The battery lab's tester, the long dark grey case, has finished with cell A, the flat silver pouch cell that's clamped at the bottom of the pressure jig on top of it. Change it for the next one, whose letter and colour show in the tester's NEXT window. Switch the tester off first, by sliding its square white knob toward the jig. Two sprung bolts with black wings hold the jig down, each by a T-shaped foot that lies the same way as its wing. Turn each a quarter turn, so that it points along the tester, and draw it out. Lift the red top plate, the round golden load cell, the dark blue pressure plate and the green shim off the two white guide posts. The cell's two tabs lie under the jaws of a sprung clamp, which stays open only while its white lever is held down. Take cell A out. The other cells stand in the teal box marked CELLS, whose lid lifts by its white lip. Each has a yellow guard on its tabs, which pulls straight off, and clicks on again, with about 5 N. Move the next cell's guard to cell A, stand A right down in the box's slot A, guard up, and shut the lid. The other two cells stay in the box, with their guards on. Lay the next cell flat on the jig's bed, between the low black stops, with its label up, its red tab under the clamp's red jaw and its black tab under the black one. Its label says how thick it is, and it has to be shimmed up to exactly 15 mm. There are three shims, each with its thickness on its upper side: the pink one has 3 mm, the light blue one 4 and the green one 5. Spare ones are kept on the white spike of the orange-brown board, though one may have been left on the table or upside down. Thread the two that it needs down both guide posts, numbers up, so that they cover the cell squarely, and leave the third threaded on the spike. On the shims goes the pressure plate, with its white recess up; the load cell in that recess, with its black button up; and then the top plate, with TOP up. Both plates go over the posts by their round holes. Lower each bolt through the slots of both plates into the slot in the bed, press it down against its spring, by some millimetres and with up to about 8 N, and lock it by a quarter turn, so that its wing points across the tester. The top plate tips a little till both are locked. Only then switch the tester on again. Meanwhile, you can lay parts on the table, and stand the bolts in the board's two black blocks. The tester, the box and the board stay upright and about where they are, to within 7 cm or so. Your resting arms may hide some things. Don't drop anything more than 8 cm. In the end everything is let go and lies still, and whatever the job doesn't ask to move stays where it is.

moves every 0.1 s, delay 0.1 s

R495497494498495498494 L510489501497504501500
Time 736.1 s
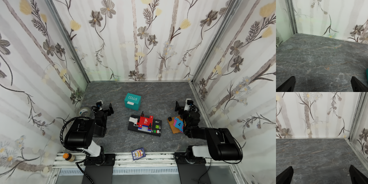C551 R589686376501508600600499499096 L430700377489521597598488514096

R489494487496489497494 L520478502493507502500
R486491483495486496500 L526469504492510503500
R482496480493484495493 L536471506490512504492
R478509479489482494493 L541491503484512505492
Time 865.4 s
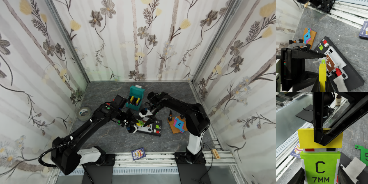C551 R505687330433552447442509581054 L499675328572569495438560449010

R514519505504499490490 L494488493
R514519505504499490490 L494488493
R514519505504499490490 L494488493
R514519505504499490490 L494488493
R514519505504499490490 L494488493
R514519505504499490490 L494488493
R514519505504499490490 L494488493
R514519505504499490490 L494489493
R500500500500500500490 L500500500500500500500
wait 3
R502504502501500498490 L498495497
R504507502501500496490 L497490495499501500500
R505509503502501494490 L496485493498502500500
R506512504502501492490 L495480492498502499500
R509517506503501489490 L495478491498503499500
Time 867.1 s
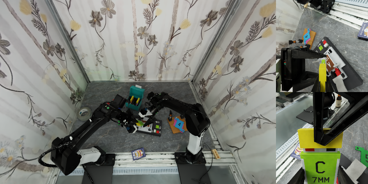C551 R504686329432550446442509581054 L498673327571570494438559449010

R511522508504501487490 L495478491498503498500
R513526509505501486490 L496479491498503497500
R515528509505501486490 L498482492499503497500
R516529510505501486490 L499484492499503496500
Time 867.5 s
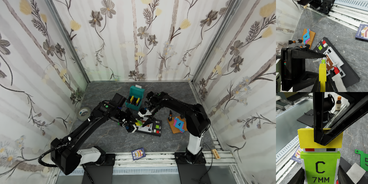C551 R503684329431548445442509581054 L497671327570571494437558448010

R516530510505501486490 L500484493500503496500
R516530510505501486490 L500484493500503496500
R515527509505501488490 L498485494500503497500
R513525509504501490490 L496485494500502498500
R513524508504501491490 L495485494
R512522508503500493490 L494486495500502499500
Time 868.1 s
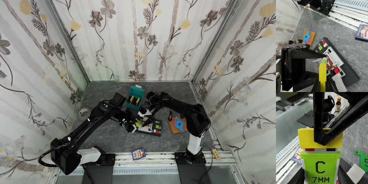C551 R503683329431547445442509581054 L497671327570571494437558448010

R512521507503500494490 L492487495499501500500
R512520507503500494490 L492488495
R513522507504500493490 L493490495
R514524507504500492490 L493492496
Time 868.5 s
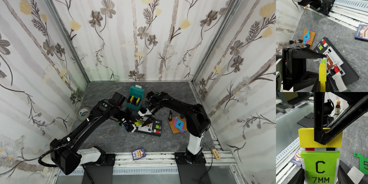C551 R502682329429544445442508581054 L497669327570571494436558449010

R514525507504500492490 L494492496
R514525507504500491490 L494492495
R515525507504500491490 L494492495
R515525507504500491490 L494492495
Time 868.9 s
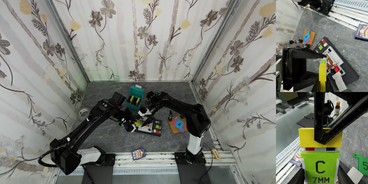C551 R502682329429544445441507581054 L496669327570571494436558449010

R515525507504500491490 L494492495
R515525507504500491490 L494492495
R515525507504500491490 L494493495
R515525507504500491490 L494493495
R515525507504500491490 L494493495
R515525507504500491490 L494493495
R515525507504500491490 L494493495
R500500500500500500490 L500500500500500500500
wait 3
R503506502501500497490 L498494497
R505512503501501495490 L497488495499501500500
R507517505502501493490 L496482492
R510523506503501490490 L496477491498502499500
R513529508504501486490 L498477490499503498500
R516536510506502482490 L499478489499503496500
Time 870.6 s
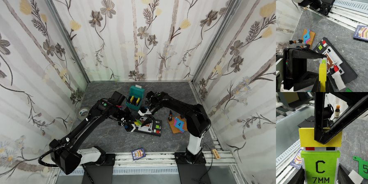C551 R501680328428540444441507581054 L496667326568573493435556448010

R518542512507502479490 L501477489500504494500
R521547512507502476490 L502475488501504492500
R521547512507502476490 L502475488501504492500
R521547512507502476490 L502475488501504492500
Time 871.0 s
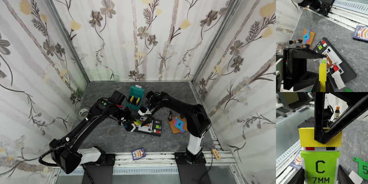C551 R501681328429543445442507581054 L495666326568573492435555448010

R517538510505502483490 L501479491501503494500
R506519504501500494490 L500492495499502498500
R500508501499499501490 L498504498496501502500
R499506502 L499505499496501502500
